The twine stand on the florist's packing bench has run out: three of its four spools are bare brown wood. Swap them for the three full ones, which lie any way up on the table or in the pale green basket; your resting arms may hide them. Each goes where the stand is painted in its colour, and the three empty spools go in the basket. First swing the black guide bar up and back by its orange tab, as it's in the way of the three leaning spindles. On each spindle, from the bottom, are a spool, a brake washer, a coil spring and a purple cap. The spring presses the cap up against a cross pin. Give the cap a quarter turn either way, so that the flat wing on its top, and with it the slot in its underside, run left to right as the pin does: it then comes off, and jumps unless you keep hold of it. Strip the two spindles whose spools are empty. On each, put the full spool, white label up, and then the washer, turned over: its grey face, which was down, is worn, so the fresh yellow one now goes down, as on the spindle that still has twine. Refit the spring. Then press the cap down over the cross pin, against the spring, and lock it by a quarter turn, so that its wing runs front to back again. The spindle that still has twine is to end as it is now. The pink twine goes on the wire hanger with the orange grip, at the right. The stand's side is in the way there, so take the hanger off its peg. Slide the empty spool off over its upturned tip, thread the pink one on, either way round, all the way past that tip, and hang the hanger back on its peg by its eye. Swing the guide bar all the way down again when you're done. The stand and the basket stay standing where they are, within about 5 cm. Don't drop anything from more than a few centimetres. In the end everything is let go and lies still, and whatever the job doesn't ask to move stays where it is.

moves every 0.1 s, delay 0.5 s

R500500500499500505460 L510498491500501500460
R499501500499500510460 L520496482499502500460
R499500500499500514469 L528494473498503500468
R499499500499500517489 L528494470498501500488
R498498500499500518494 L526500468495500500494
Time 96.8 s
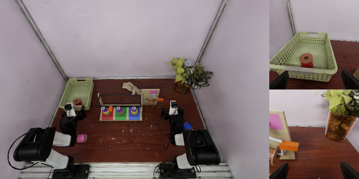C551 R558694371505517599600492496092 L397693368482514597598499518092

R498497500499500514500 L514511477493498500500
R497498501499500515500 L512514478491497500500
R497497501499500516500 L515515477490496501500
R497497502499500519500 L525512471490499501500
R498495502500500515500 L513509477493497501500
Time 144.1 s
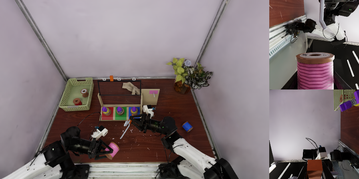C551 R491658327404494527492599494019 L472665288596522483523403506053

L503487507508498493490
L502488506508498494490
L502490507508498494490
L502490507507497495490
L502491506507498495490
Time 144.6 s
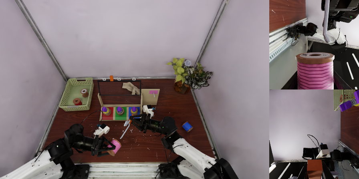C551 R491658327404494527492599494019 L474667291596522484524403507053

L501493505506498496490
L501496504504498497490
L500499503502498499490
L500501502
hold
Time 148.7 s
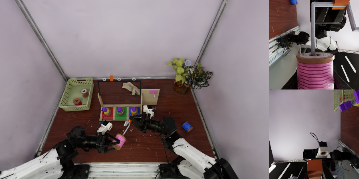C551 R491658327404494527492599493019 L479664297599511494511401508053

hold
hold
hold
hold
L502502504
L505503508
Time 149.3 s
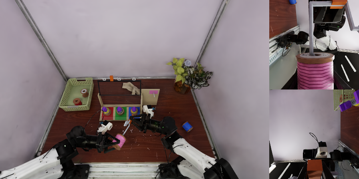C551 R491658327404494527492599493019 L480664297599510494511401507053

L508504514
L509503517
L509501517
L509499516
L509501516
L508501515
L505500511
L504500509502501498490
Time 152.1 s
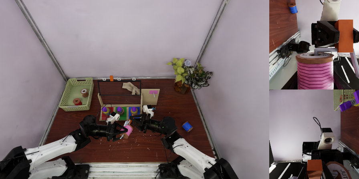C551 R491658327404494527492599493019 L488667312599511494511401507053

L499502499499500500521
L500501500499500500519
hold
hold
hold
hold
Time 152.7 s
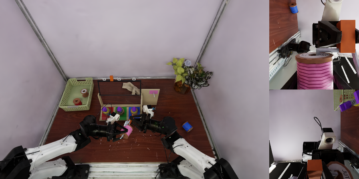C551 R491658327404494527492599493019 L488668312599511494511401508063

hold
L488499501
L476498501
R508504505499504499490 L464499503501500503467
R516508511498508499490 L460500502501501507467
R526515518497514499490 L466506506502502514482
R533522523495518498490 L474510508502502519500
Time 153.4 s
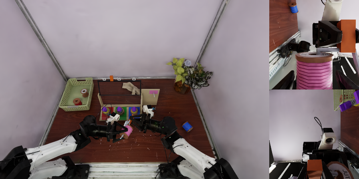C551 R491658327404494527492599493019 L488668312599510494511401508072

R527520520495516498490 L485509504502503517500
R528519521495517498490 L487515504501502519500
R531520522495518498490 L487519505501501521500
R529520521495517498490 L488515507501500519500
R530522521495518498490 L486513510504499521500
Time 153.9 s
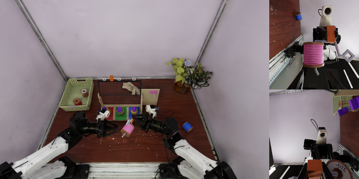C551 R495659330406494534492599494019 L474666318599516501516401506040

R532522522495519498490 L485515512504498523500
R530520520495517498490 L486513511504498520500
R532520522496518498490 L485514512504498521500
R533520522496519498490 L483515513504497523500
R530520520496517498490 L485512512503497521500
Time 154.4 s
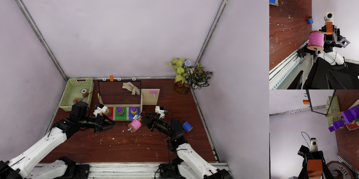C551 R506666338415498553492599490019 L470667323594535501535406502040

R532519521497518498490 L484510513504497522500
R534518522498519498490 L483511512504498523500
R531515519499517498490 L485510511504498521500
R533515520499518498490 L484511512504498522500
R535513521499519498490 L482512512504498523500
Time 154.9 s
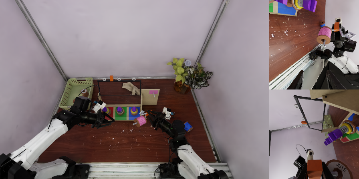C551 R517673346429504570491598485019 L467670329584554506555416498040

R532512519500517498490 L484509511504498521500
R533513519500518497490 L483509512504498522500
R535513520500519497490 L481509513504498524500
R530510517500516497490 L484508511503498521500
R526508519501515497490 L482509513504498523500
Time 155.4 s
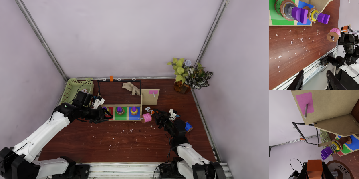C551 R528681354445510583489598481019 L462672336569571514572430497040

R522505522502513497490 L479509514505497526500
R515503528503510498490 L477508519506497529500
R508498531505507498490 L475508521506496530500
R502491530508504498490 L473509521506496531500
R500490527508503499490 L472509520506496532500
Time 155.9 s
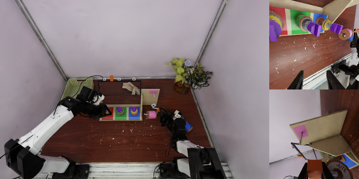C551 R539688361463516591487596477019 L459674343552583520585448496040

R499489518507502499490 L473512519505496530500
R501489511506502499490 L475514518505497527500
R502490506505502499490 L479511511503498521500
R502492505504501499490 L483510508502499515500
R501494504503501499490 L488509506502499510500
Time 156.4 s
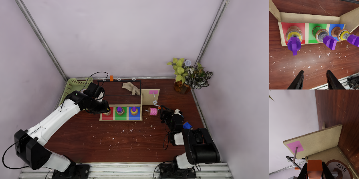C551 R543695370471520594486596475019 L454677352526592529596474498040

R501495504 L490510505501500507500
R501496503 L492511503500500507500
R501497502 L492511500499501507500
L493510500499501506500
L492510499499501506500
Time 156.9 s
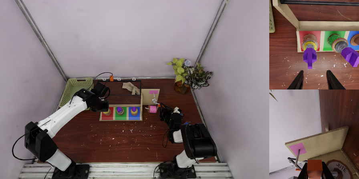C551 R542693373472517595486597479019 L449682358505594533600495501040

L492511500498500506500
L492512501498500506500
L492514501498500506500
L492513500498500506500
L492510499499500506500
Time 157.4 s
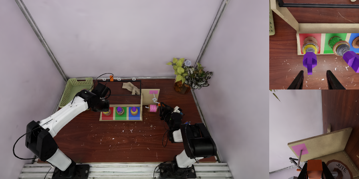C551 R543692374473515595487597481019 L449685359504594535600496500040

L492507499499500506500
L491505498499500506500
L491505498498500506500
L491505497498500506500
L491505497498500506500
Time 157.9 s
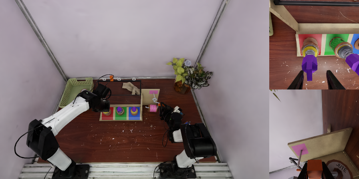C551 R543692374473515595487597481019 L449687361504594535600496500040

L492504496498500505500
L493503496498500504500
L495503497498500503500
L497502498
L499501499
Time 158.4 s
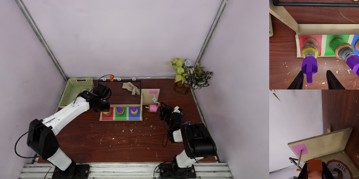C551 R543692374473515595487597481019 L449688361503594535600497500040

hold
hold
L502498501
L502498501
L502498501
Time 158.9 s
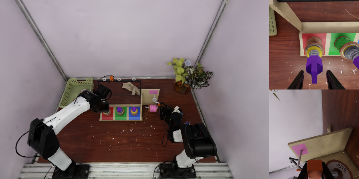C551 R543692374473515595487597481019 L447689360499594533600501500040

L502498501
L501498501
L501498501
L501498501
R501501503499500501490 L501498501
R502502506498501503490 L501498501
R502503508498501503490 L501498501
R500506508497500504490
R500509507497500503490
R501508507497500502490
R501506504
R501504502
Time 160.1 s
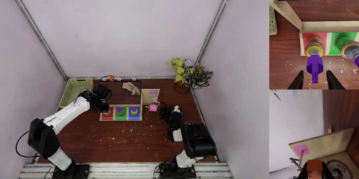C551 R542691375473514595486597482020 L447689360498594533600502500040

R501505500
R501506500
R501506500
R501506500
R501504500
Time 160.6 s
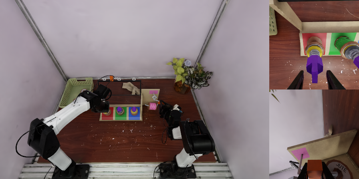C551 R542691378473515595485597481020 L447689360498594533600502500040

R501502500
R500502502
R500502504
R499501507
R499499508
R499499508
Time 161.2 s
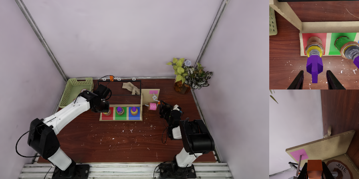C551 R543693378474516595484597480020 L447689360498594533600502500040

R499500507
R500499504
R500498502
R500497501
R499497501
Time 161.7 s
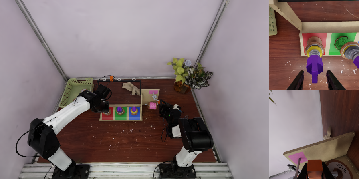C551 R543694380474517595484596478020 L447689360498594533600502500040

R499497501
R499497501
R499497500
R499497500
R499497500
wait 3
R499500503
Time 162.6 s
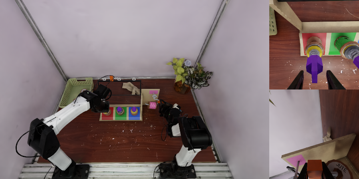C551 R543694381474517595484596478020 L447689360499594533600501500040

R499501505
R499502507
R499504507500499499490
R500505505
R499506503
R500504501
R500502501
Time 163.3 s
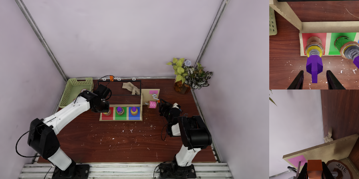C551 R543694382474516595484596479020 L447689360499594533600501500040

R501500501500499499523
R501501500500500499523
R501502500500500499520
R501505499
R501507499
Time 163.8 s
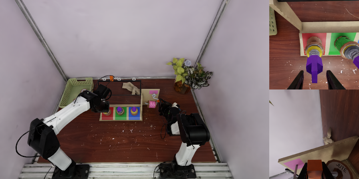C551 R542695384473516595484596479020 L447689360499594533600501500040

R501508498
R501507499
R503505492
R505504485
R506503479
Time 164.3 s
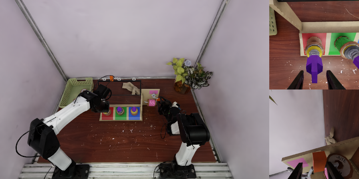C551 R542694384472514595484597481042 L447689360499594533600501500040

R505496479
R503491483
R502492486
R501495488
R501496489
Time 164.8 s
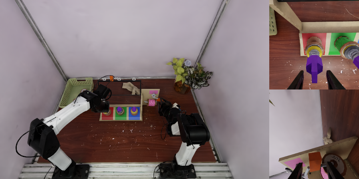C551 R543696382473517595484596479042 L447689360499594533600501500040

R501495489
R502495488
R501496489
R500497491
R499498494
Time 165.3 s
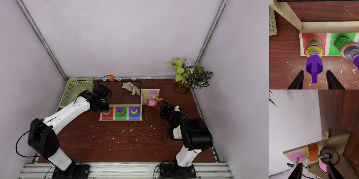C551 R545695377473517595484596479042 L447689360499594533600501500040

R499499495
R499498496
R499498496
R500498496
R500499496
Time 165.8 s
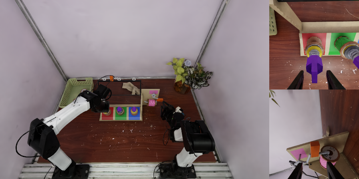C551 R546694375473516595484597480042 L447689360499594533600501500040

R500501498
hold
hold
hold
L500501501
L500502502
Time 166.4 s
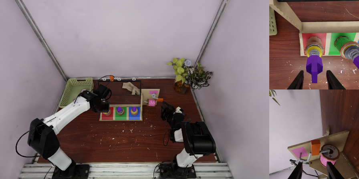C551 R546694374473515595484597480042 L447689360499594533600501500040

L500502502
L500502502
L500503501500500500460
L499503501500500500460
L499503501500500500482
L499503501500500500492
L499503500500500500492
L499503500500500500492
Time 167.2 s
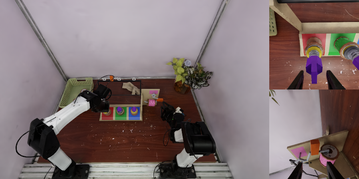C551 R546694373473516595484597479042 L447689361499594534600501500029

L499504501
L500504501
L500503500500521508492
L500503500500542517492
L500503500500559523492
L500503500500568527492
L500503500500573528492
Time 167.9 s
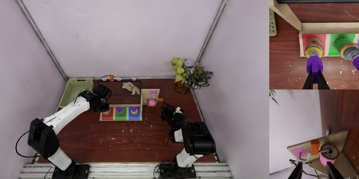C551 R546694373473516595484597479042 L447689361499594534600500500008

L500502500500575529492
L500502500501576529492
L500502500501576530492
L500502500500556522492
L500502500500535514492
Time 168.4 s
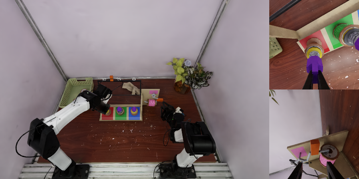C551 R546694373473516595484597479042 L447689361499594534584519450008

L500502500500518507492
L500502500500509504492
L501500499500505502492
L502499498500503501492
L502497498
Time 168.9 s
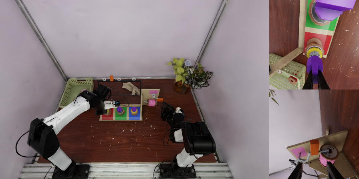C551 R546694373473516595484597479042 L447690360500594535512535407008

L502495497
L502493496
L502492496
L501492496
L501493497
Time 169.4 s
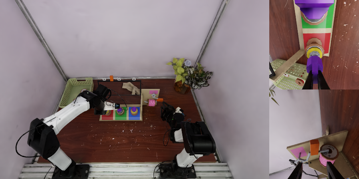C551 R546694373473516595484597479042 L447690360500594535500535406008

L501494497
L501494497
L501494497
L501494497
L501495497
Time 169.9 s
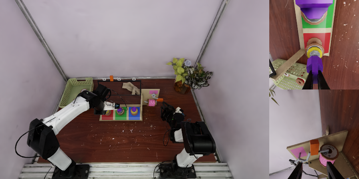C551 R546694373473516595484597479042 L447689360500594535500535406008

L501497498
L500498498
L500498498
L500498499
L501498499
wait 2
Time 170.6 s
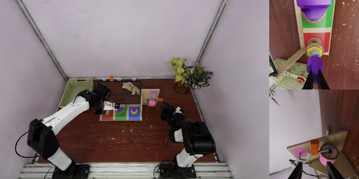C551 R546694373473516595485597479042 L447688359500594535499535406008

hold
hold
hold
R494498498498497496500 L499493497
R488497497497495493500 L498485494
R481494495495491488500 L491484490495498500492
